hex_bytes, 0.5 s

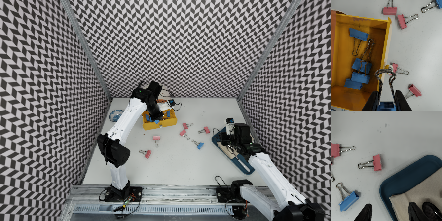R 343 728 396, -7 71 70, 100 0 10, 46. L -42 630 462, 27 94 22, 37 11 -92, 20. Camera 880, -1 78 63, 100 1 0

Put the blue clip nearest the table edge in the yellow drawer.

80080080080080080081570D5CD7CC7BA8478E6F08
